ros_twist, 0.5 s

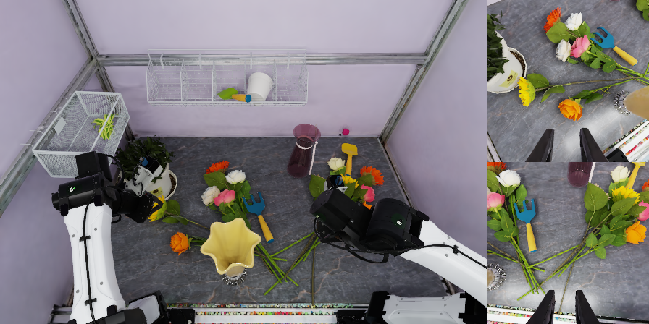R 189 -149 261, 57 5 -82, 9 -100 0, 23. L 239 301 267, 48 -35 -81, -53 -85 6, 23. Camera -139 64 889, 64 0 -77, 0 -100 0

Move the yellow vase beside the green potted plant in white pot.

right_twist: {linear: {x: -0.021, y: 0.088, z: -0.106}, angular: {x: 0.24, y: -0.46, z: 0.30}}
right_gripper: {position: 0.064}
left_twist: {linear: {x: 0.052, y: -0.058, z: -0.102}, angular: {x: -0.02, y: 0.26, z: 0.56}}
left_gripper: {position: 0.022}
